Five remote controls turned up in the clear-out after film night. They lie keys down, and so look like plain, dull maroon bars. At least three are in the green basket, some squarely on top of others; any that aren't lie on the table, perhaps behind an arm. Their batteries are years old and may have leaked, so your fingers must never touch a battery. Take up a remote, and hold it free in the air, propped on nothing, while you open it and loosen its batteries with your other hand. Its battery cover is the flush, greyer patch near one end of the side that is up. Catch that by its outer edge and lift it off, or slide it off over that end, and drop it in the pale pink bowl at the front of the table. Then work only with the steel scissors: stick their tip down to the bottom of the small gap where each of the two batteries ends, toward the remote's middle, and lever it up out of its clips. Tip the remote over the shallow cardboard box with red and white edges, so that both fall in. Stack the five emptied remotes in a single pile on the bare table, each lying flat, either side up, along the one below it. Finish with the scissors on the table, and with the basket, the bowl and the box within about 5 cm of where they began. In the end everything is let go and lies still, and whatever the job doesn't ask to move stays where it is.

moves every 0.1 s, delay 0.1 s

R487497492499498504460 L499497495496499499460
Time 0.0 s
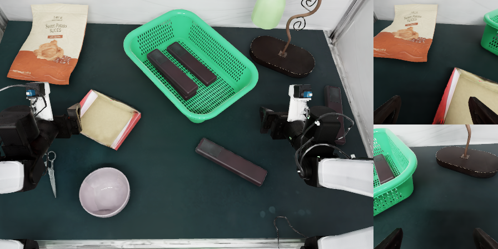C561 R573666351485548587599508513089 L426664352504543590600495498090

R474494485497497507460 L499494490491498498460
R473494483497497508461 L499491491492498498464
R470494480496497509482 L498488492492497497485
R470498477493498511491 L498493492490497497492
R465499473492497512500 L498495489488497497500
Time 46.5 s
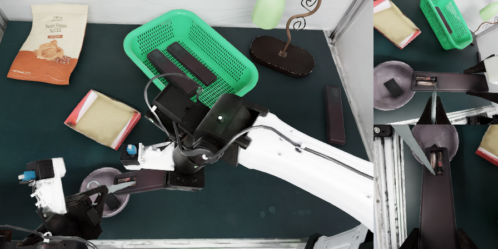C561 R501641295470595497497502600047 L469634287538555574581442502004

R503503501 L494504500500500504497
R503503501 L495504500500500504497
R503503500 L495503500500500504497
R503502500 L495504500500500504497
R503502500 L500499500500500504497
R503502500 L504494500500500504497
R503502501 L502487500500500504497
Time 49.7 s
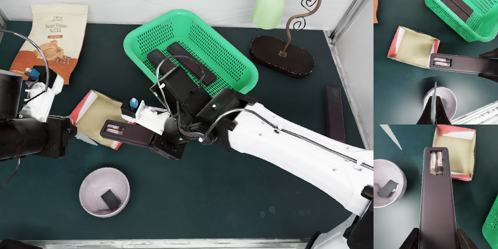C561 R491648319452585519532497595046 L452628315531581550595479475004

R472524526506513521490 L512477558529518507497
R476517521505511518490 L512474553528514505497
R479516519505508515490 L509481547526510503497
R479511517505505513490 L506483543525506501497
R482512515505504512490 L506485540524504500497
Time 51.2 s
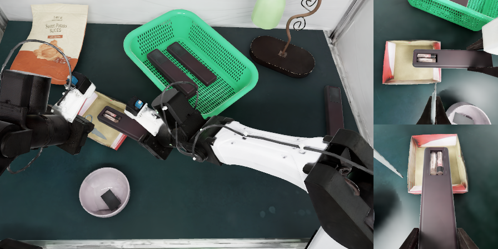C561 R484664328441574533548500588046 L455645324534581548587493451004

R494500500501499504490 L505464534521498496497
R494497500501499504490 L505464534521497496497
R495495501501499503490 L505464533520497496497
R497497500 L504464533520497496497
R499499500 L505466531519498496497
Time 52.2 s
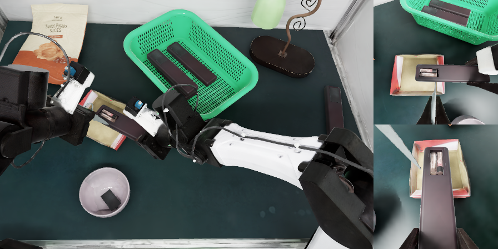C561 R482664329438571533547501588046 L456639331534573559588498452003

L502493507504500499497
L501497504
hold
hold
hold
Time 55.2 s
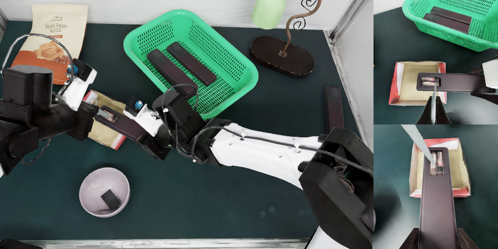C561 R482664328438572532547501588046 L457641335535570562588498453003

L503509499
L503508499
L503506499
L503506498
L503506498
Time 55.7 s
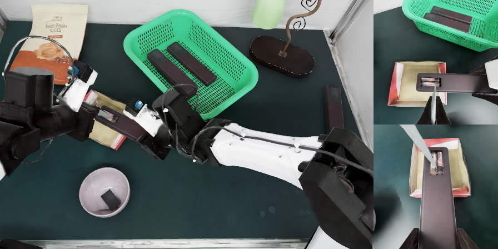C561 R482664328438572532547501588046 L457642335535570563588498453003

L503506498
L503505498
L502503498
L502502498
L501501498
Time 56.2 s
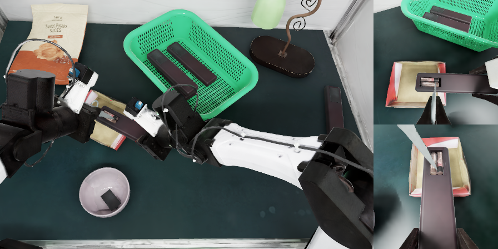C561 R482664328439572532548501588046 L457643335536569563588497453003

R499498500
R499498500
R499498500
hold
R499498500
R499498500
R499498500
R499498500
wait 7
L502501498
L504501497
L505501497
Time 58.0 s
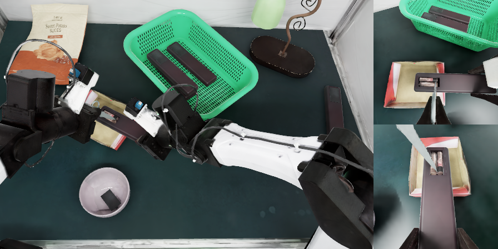C561 R482664328439572532548501588046 L458643334537569562588496452003

L506501497
L505501497
L505501497
L505501497
L507499498
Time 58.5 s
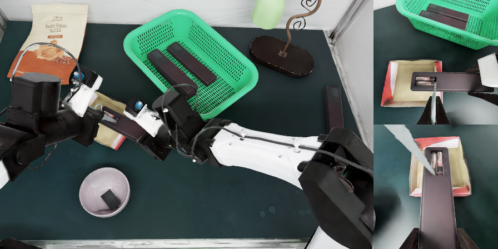C561 R482665328439572532547501588046 L459644333536570562588497452003

L507498498
L508498498
L506501497
L505502496
L505501497501502498497
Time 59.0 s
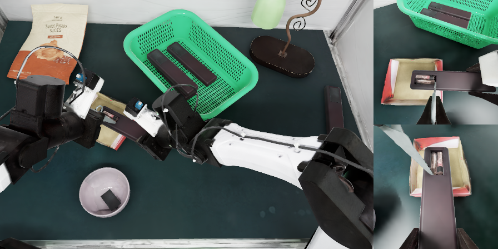C561 R482664328439572532547501588046 L459645332534570562589498454003

L506501497
L506500498
L506500498
L506500498
L506500498
L505500498
L505500498
L505500498
L505500498
L504500499
L504500499
L504499499
R499499501 L504499499
R499498501 L503500499
R499498501 L503499499
L503500499
L503499499
L503499499
L503499499
L503499499
L503499499
L500502503499501498497
L497504507498501497497
L496504507499501497497
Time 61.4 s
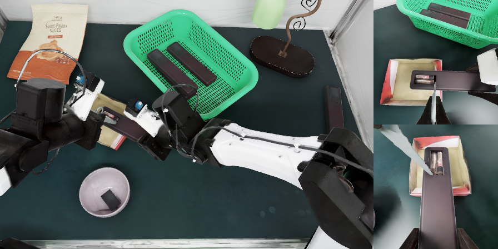C561 R483665328439573532548501588046 L460645332535569563588498453003

R498499499 L495504506
R497498499 L496503503501500503497
R497498499 L497503501502500506497
R497498499 L499503498505500511497
R497498499 L500503494508500515497
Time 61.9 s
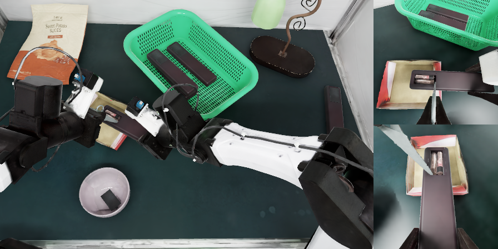C561 R483665329440573533549500587046 L460646333537569563588496452004

R497498498 L501504492511499519497
R497498498 L502505491513499522497
R497498499 L501505493512498520497
R497498500 L498505496511498517497
R497497501 L495504498509498514497
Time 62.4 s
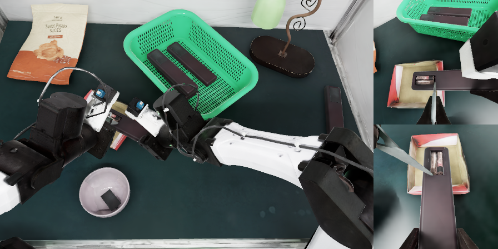C561 R484665328440573532548501588046 L463646330526566571585519452004

R497497501 L494504499508499513497
R496497501 L493503500507498512497
R497497501 L493503500507498511497
R496497501 L492503501506498510497
R496497500 L491503501506498510497
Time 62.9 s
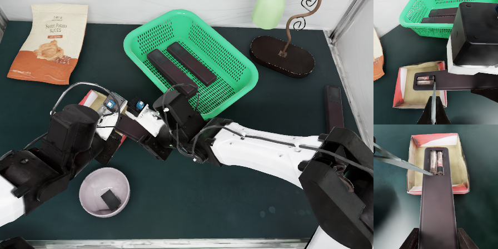C561 R484665328440573532548501588046 L465647329521562575583529452004

R496497500 L491503501506498510497
R496497500 L491503501506498510497
R496497500 L490503501505497510497
R496497500 L490503502505497509497
R497497500 L490503502505497509497
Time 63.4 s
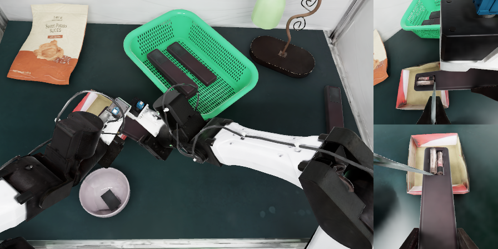C561 R484665329440573532548501588046 L465647328519559578580536453004

R497497500 L490504502505497509497
R497497500 L490503502504496508497
R497498500 L489503502503496507497
R497498500 L488500504497495501497
R498499499 L487497506492495495497
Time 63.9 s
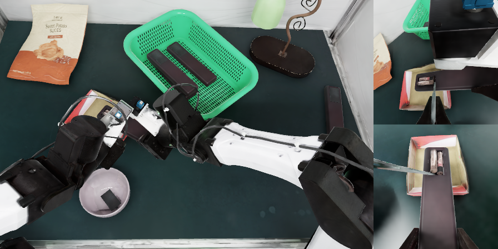C561 R483665329440573533549501587046 L466647328518557580579540454004

L487495507486495490497
L490494506482496487497
R502503497 L491498504481497484497
R503505496498500497490 L492501501482499482497
R504505496498500497490 L492502500483500480497
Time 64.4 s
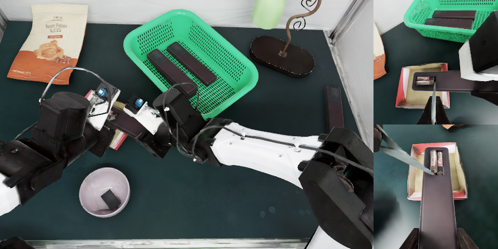C561 R482663330437570534548500588046 L462644332523565573586521454004

R504505497498500497490 L493503501484501480497
R505505498498500497490 L496503501487502485497
R504505498 L499502501490502490497
R503503499 L502500501494502495497
R502502500 L502498503496501497497
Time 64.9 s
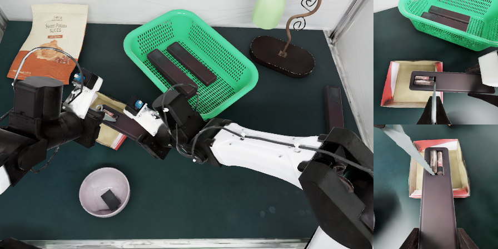C561 R482664329438571533548501588046 L459644333535568564589498454004

R502501501 L503497507498501498497
L503496509
R500499502 L502495509
R499498501 L501494510
R498498501 L501493512
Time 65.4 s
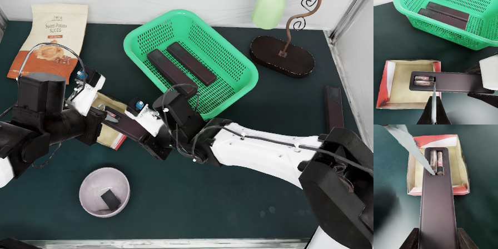C561 R483665329440573533548501587046 L460645334537571561588495453004

R498498501 L501493512
R498498501 L501493513
R497497500 L501493514
R497497501 L500493513
R497497500 L499493511
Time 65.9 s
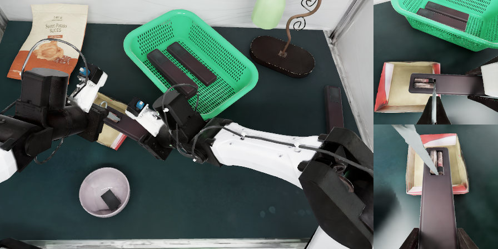C561 R484665329440573533549501587046 L461646336538571559588493452004

R497497500 L498493509503499499497
R497497500 L498492509503499499497
R497497500 L498492509503499499497
R497497500 L498492509503499499497
R497497500 L498493508
R498498500 L499494507
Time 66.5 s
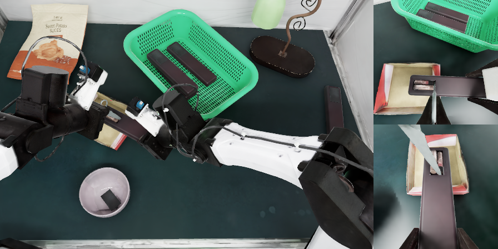C561 R483665329440573533549501587046 L462645337538571559588492452004

L499495505
L499496505
L499496504
L499496504
L499497503
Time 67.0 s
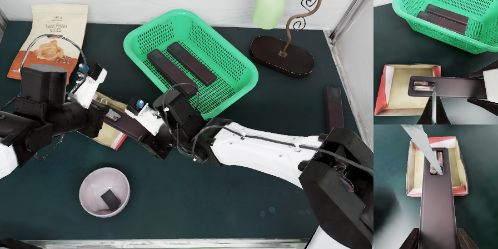C561 R483664329439572533549501587046 L462645338539570560588492453004

L499497503
L499497503
L499497503
L498501497503500503497
R499501498 L498506492504500506497
R499501498 L499507490507500510497
R500501498 L500508488510499515497
R500501498 L501509487513499519497
R500501498 L502511486515499521497
R500501498 L501512487516499520497
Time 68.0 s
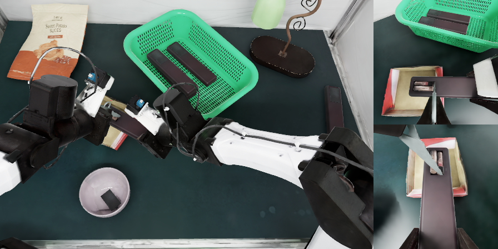C561 R483664329439572533549501587046 L463645336533567566587505451004

R500501498 L499512488516499519497
L496511490515499517497
L494511492514499515497
L493510493512499514497
L491510495511499513497
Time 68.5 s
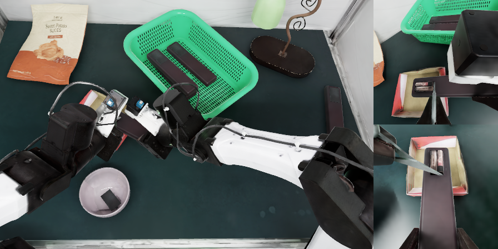C561 R483665329440573533548500588046 L466647332524557579583531453004

R498500499 L490509496507498511497
R498500499 L489508497504497508497
R498500499 L489502501496495502497
L488499504489494497497
L489499503490494497497
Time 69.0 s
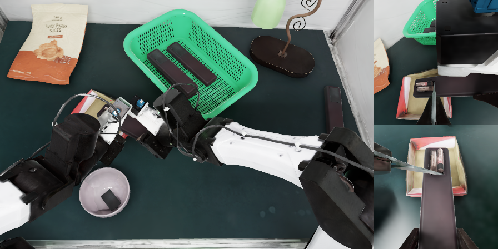C561 R483664330439572534549501587046 L466647331523554581580538453004

R500502498 L492503500492496498497
R502505496 L493508496495496501497
R503506495 L494509496495497501497
R503506495 L494509496495497502497
R503506496 L494509496496498502497
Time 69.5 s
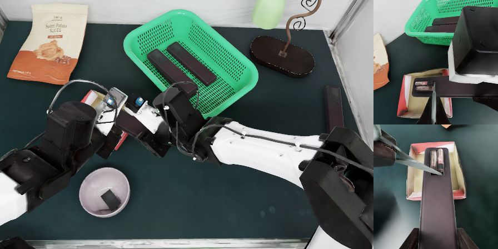C561 R482663330438571534549501587046 L465645333522557579582532454004

R503506497 L494509496496498502497
R503505497 L495508497497498502497
R502504498 L495507498498498502497
R502503500 L495506499499498502497
R502503500 L495505499499498503497
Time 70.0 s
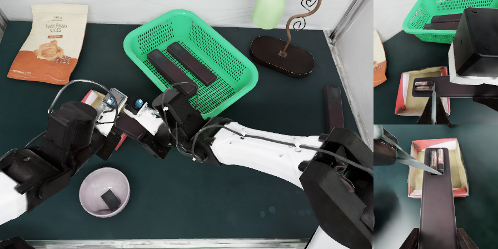C561 R482664329439572533548501588046 L465646332522558578583531453004

R502502500 L495505499499498503497
R502502500 L495505499499498503497
R502502500 L495505499499499503497
R502502500 L495504499
R502502500 L495504499
R502502501 L495504500
R501501501 L495503500
R501501502 L495503500
R501500502 L496502500
R501500502 L497502500
R501500502 L497502500
L498502500
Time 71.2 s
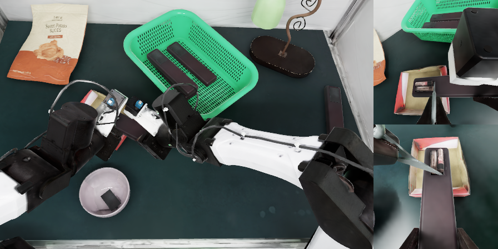C561 R482664329439572532548501588046 L465646332523559577583530453004

R501500502 L498502500
L498502500
L500494502494497500497
L502485504489496499497
R501500502 L499472502486497492497
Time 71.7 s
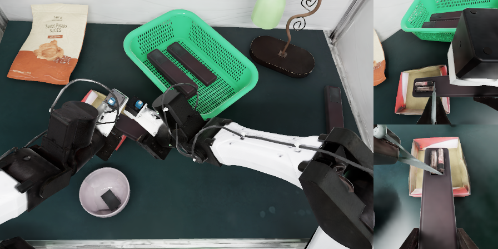C561 R482664328438572532547501588046 L465646332521562576582531452004

R502500502 L495462498486497483497
R504503502500502498490 L493454491490498483497
R509506503499504496490 L498447485495501486497
R511508504499505495490 L494443489500500487497
R512509504499505495490 L485443496502497486497
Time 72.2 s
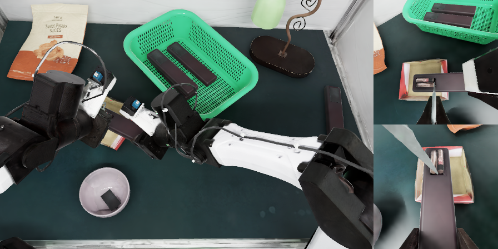C561 R480662328434569531544502590046 L461637331522572565586517452004

R510508502498504495490 L482451502502495486497
R507506502503505493490 L481454505502494484497
R502502503508505490490 L481454508503494482497
R499498505510505490490 L482454509504494483497
R494494505512504490490 L482452512505494482497
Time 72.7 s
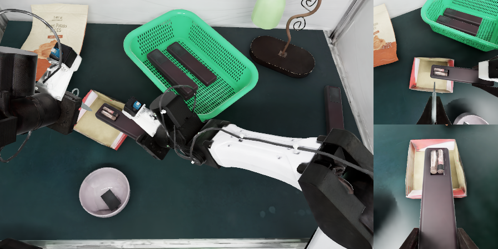C561 R482664329441572536549497587046 L450627331522574564592507461004

R493491508514504489490 L482453513505495482497
R495493510514504489490 L481456513505495483497
R497496509515505485490 L482456513505495484497
R498500508515505481490 L484456512505496484497
R499502508516506478490 L492461509506498487497
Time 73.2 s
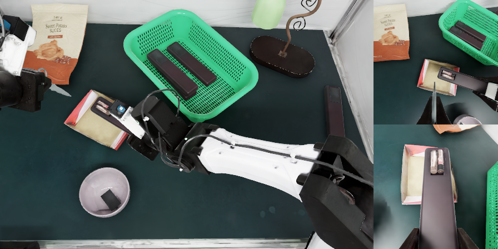C561 R479659330451571551551475583046 L437617336523572565597491476004

R500501507516506476490 L501468505507501491497
R502501508516506475490 L509474502508503493497
R504500508517506474490 L509475503508503495497
R505501508516505473490 L508474504509502495497
R506501507516505472490 L508474505509502496497
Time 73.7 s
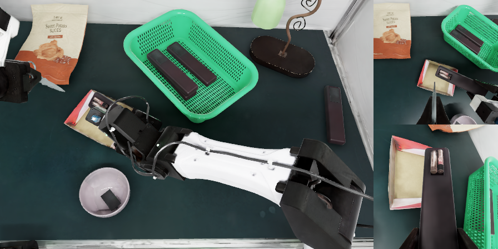C561 R476655332471569566544448573046 L434615337526572565596484479004

R505500507516505471490 L506476505509502497497
R505499507516504471490 L504481504508501498497
R506499506515504470490 L502487503506500499497
R507499505514503470490 L501492501504500500497
R507498505514503469490 L500496501
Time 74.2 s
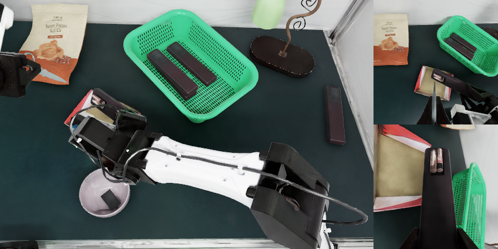C561 R474652334491562578528426561046 L436609338529566569596482477004

R507498504514502469490
R506498503514501468490
R506498502513501468490
R505498502513500467490
R504497502513500467490
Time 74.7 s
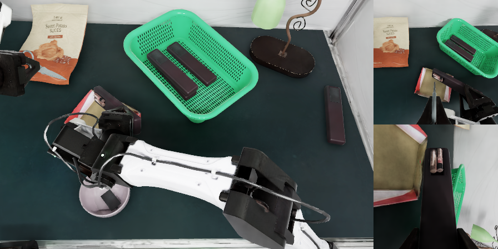C561 R472649335507550586504413550046 L436608339529565570596483476004

R504497502512499466490
R503497501511498466490
R503498501510497465490
R502498500510497465490
R502500500508498472490
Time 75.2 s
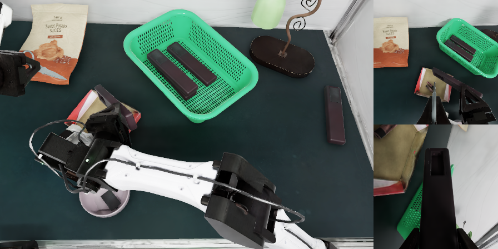C561 R471646336517536592474412540046 L436608339529565570596483476004

R502501500506500481490
R502502500505501488490
R502503500504501491490
R503505499504501492490
R503506499503502493490
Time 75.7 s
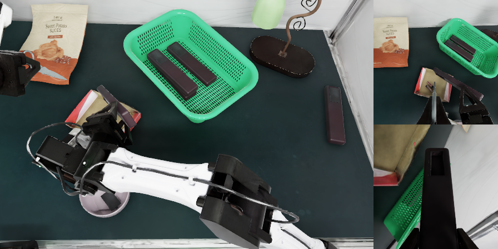C561 R470644336520530593460416536046 L436608339529565570596483476004

R503507499503502494490
R502507499501501496490
R502503499
R502498499
R502498499
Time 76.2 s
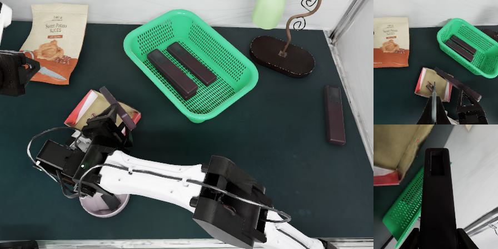C561 R471646336522527594456417534046 L436608339529565570596483477004

R501498499
hold
hold
hold
hold
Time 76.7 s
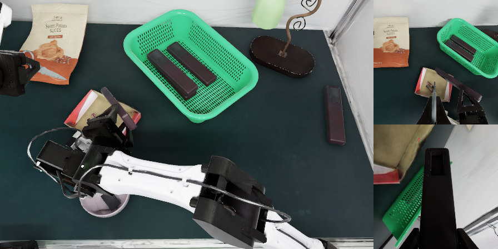C561 R471646336523527594455417534046 L436608339529565570596483477004

hold
hold
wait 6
R507488496
R515478491
R522476486496500505490
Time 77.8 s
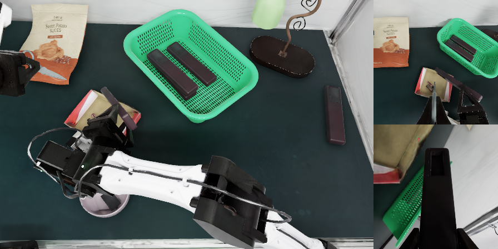C561 R472646335523527594455417534046 L436608339529565570596483477004

R525479484492500511490
R526487482488500516490
R528497481484500518490
R530503478482500519490
R533504476481500520490
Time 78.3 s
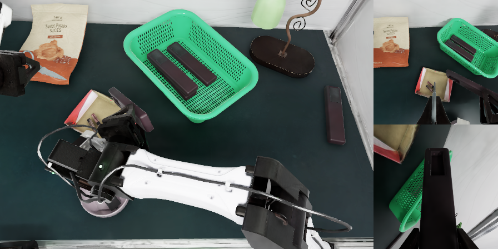C561 R482637329518538591468415542046 L436608339529565570596483477004

R524505482485500516490
R525504482485500516490
R526506481485500517490
R521510485487500513490
R522507487486501516490
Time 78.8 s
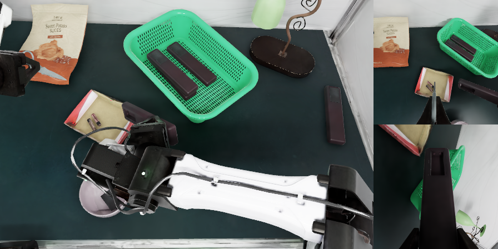C561 R495636320508555583484419556046 L436608339529566570596483477004

R524508488485501519490
R533514486482501520490
R534513486482500523490
R529514489482500525490
R526518490481499525490
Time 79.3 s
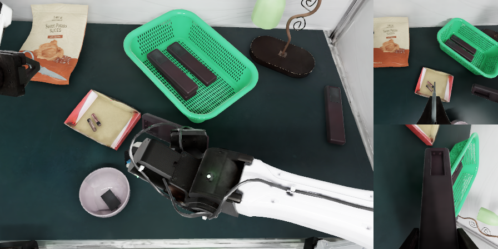C561 R511637314497569572502428569046 L436608339529566570596483477004

R523522492481498525490
R521523493481497525490
R519525494481496525490
R517524496482495525490
R513523497484493524490
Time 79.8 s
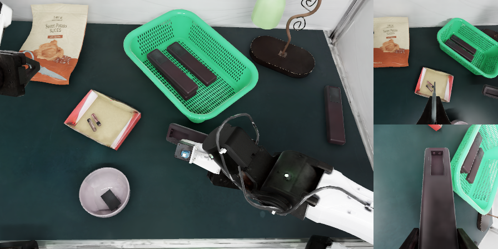C561 R527645311483579559522445581046 L436608339529566570596483477004

R511522498485492524490
R508520499487490523490
R506518499488489523490
R504516499490489523490
R503513498491489523490
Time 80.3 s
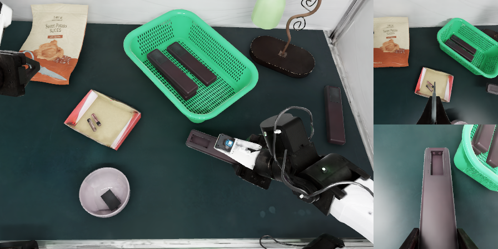C561 R543657312465584543538471588046 L436608339529566570596483477004

R502511498491489525490
R502511499490489526490
R502514498491488524490
R501513497493488521490
R499510496497488519490
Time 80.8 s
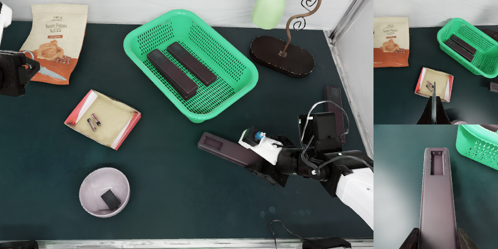C561 R551664313450580532544492590046 L436608339529566570596483477004

R494504496500490516490
R492504496501491513490
R490505496502492510490
R492508497501493509490
R493508497501495508490
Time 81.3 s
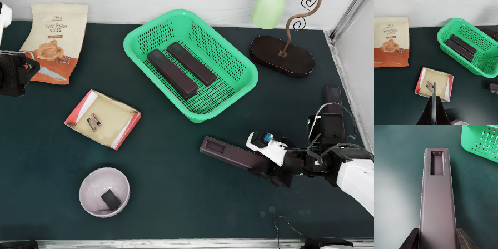C561 R553669312441576526539499592046 L436608339529566570596483477004

R494507498501495508490
R494506498501496508490
R494507499501496508490
R493505498501496508490
R493502498501496508490
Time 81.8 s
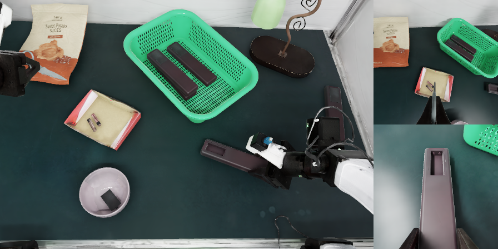C561 R554673312441576525539499592046 L436608339529566570596483477004

R492500497501496509490
R492499497500496509490
R491499496500496508490
R491499496500496508490
R492498496500496507490
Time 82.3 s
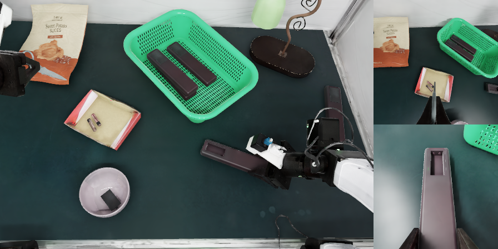C561 R554674312439575526538499593046 L436608339529566570596483477004

R493497497500497506490
R495497498500498505490
R497497499500499503490
R498499499
hold
